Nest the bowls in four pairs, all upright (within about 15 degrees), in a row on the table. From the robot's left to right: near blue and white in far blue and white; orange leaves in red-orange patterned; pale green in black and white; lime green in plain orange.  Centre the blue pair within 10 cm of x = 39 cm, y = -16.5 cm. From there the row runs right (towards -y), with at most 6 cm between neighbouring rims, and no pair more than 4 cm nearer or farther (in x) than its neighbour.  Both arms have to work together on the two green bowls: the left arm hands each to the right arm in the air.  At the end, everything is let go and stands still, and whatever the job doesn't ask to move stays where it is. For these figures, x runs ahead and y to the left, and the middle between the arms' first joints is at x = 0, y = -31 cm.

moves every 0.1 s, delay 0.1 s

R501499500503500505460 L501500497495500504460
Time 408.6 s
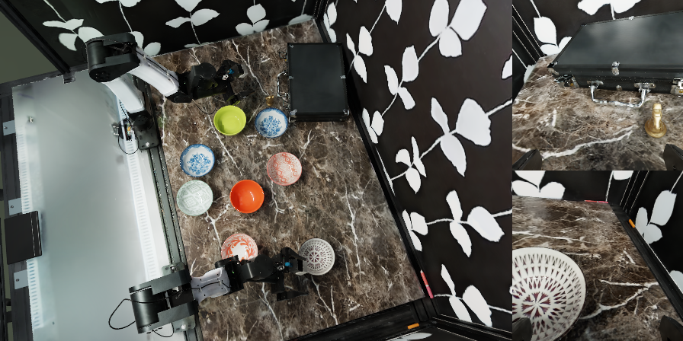C574 R541760247593536490499476403091 L496755409585534540533523409092

R502499499507500510460 L503500493490500507460
R504495499513500519462 L506498487481500513461
R506492498519501525482 L509496483473499517481
R502498499523501533490 L508501476466499524490
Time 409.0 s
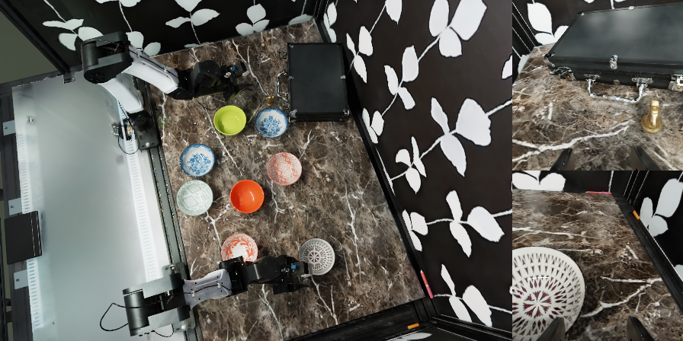C574 R544758246589546492501481402040 L497754409582543538533518407039

R495509500524501540500 L502512471462498530500
R487517502524501545500 L496520468460497535500
R483521504524501547500 L491527466459497538500
R480522504524502549500 L487528464459496540500
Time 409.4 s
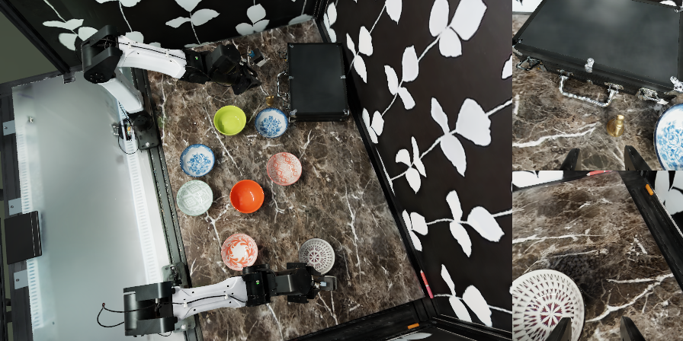C574 R550753244572569502500503400034 L505749404572566521533494406034

R478518504524503549500 L485523464460495540500
R478513504523504548500 L485517464462493539500
R476508505522504547500 L484513465463493539500
R474507506518503542500 L481510468469493535500
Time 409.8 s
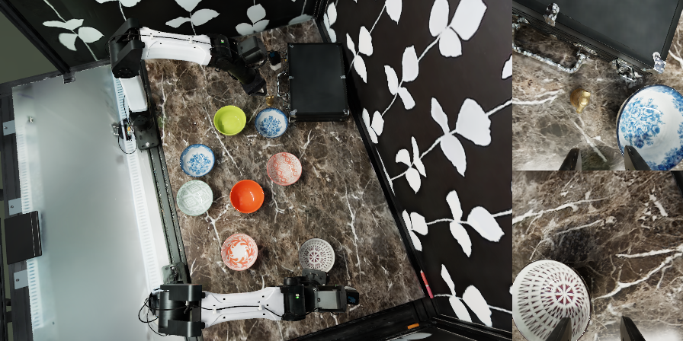C574 R553755243540590517491522403034 L509753397546588495541474413034

R471505507515503537500 L479508472474494530500
R470505508511502527500 L477505479482496522500
R473503507507501519500 L480503486488497515500
R478502505505501512500 L484501491493498510500
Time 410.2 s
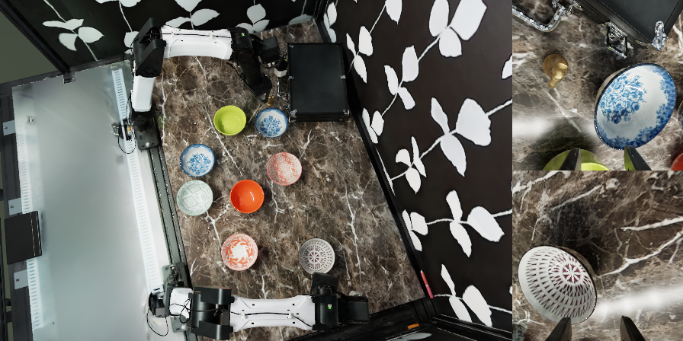C574 R549756244513595527481530406034 L508756390525594476552466421034

R486500503504501508500 L490500494495498507500
R491500502503501505500 L493500496496498505500
R493500502502501505500 L495500497496498504500
R495500501502501504500 L496501498497499503500
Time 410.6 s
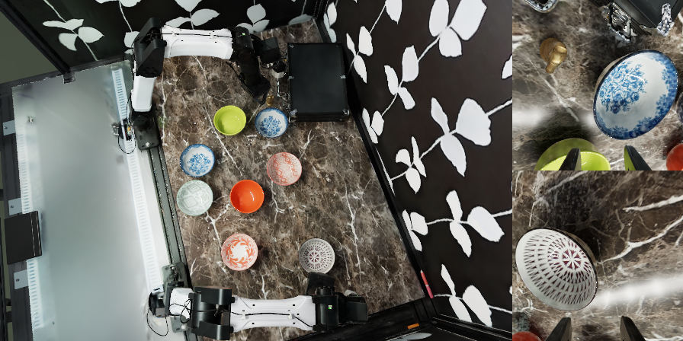C574 R547756244510595529480530407034 L506755389523594474553466423034

R497501501 L497501499498499503500
R498502501
hold
hold
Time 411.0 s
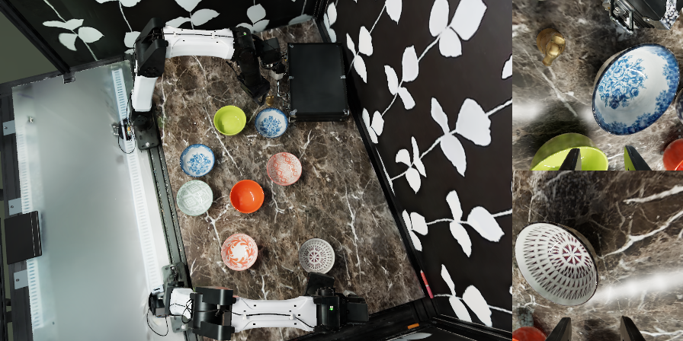C574 R546756244507595531478531408034 L505756388520594472555466424034

hold
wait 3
R501509503 L501509499
R501517506 L502519498
R501535513 L504539494
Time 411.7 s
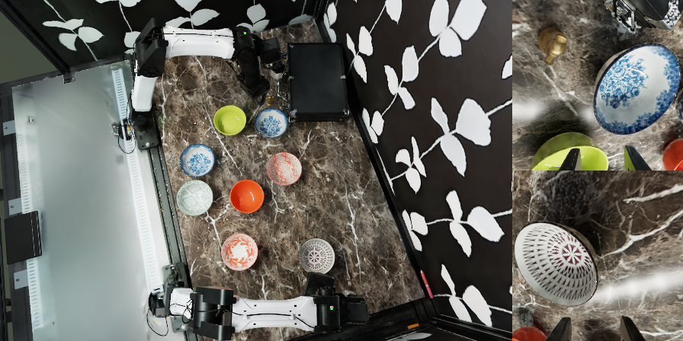C574 R546758244507595531477531408034 L505756389520594472555466424034

R502549518 L506556490
R504547520 L508554489
R508537516499500497500 L511542490
R510518509499500495500 L512521492502501496500
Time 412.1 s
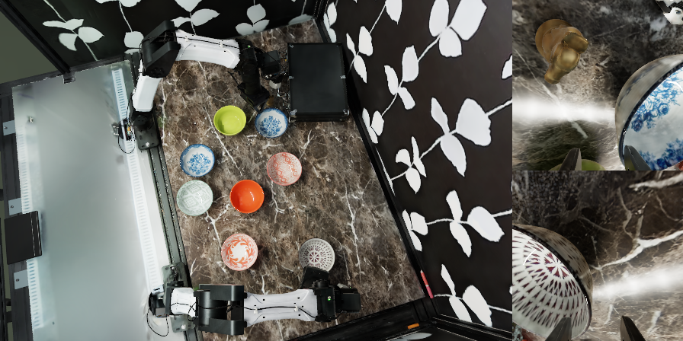C574 R544771249503595531476530408034 L505771388516594471558467425034

R509506504499500495500 L509509494502501496500
R505502502499500496500 L504505496502501497500
R502503502 L500505496
R500503502 L498506496
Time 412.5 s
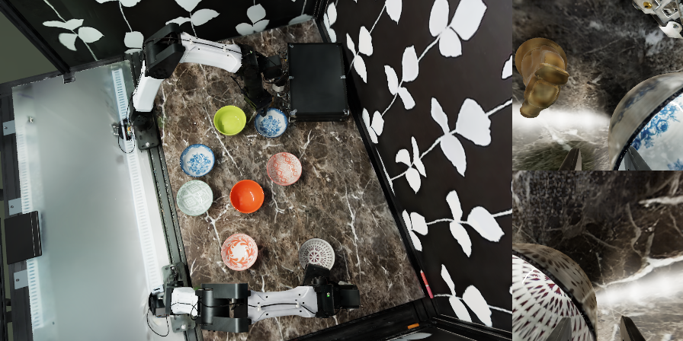C574 R547773250507595531477531408034 L508773387520594472557465425034

R499502502 L498505496
R499501501499499500466 L498503497501501500466
R499500500499499500466 L500501499501501500466
R500499499499500500487 L500500501501500500486
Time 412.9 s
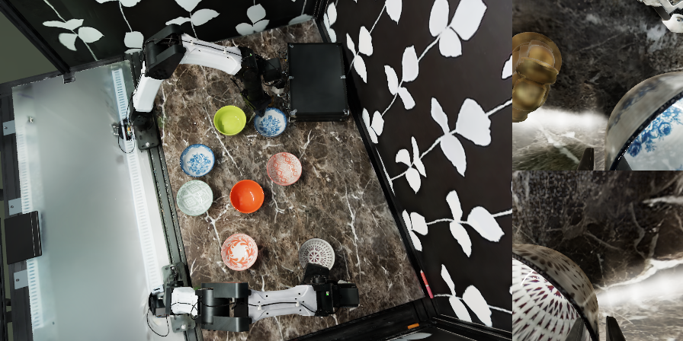C574 R547774251507595531477531408010 L508774386520594471556465425010

L498501501501500501495
R499499499500500500496 L498501501501500501495
R499499499500500500496 L497501501501500501496
R500492499 L497492501
R499485499 L497482501
R498473504 L497475495
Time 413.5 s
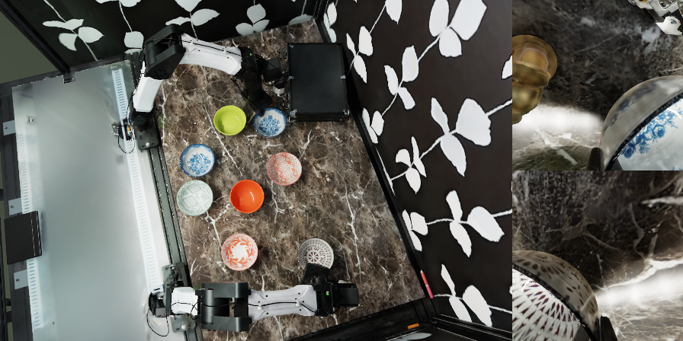C574 R547774250506595530477531408005 L508774385520594471556465425005

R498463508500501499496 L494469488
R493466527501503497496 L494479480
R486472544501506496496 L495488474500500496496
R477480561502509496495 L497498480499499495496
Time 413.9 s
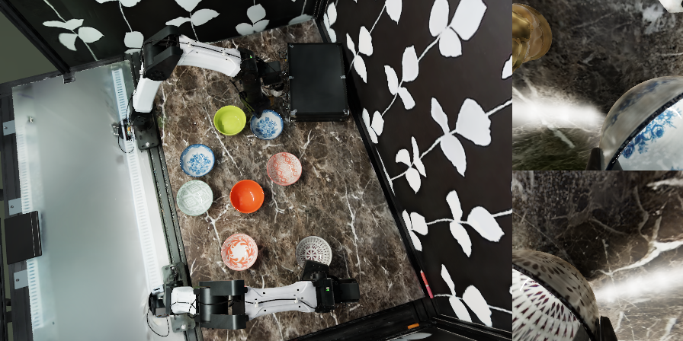C574 R544770254504596528475528407005 L505773382516595473557469424005

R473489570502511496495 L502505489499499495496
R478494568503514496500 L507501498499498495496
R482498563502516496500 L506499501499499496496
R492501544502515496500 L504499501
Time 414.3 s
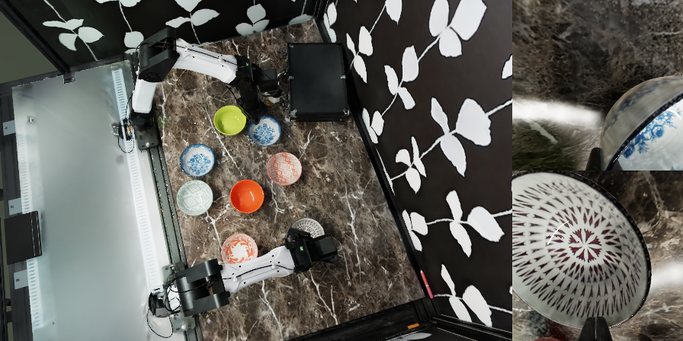C574 R532768277505596528472528408000 L503774377518594472556467424005

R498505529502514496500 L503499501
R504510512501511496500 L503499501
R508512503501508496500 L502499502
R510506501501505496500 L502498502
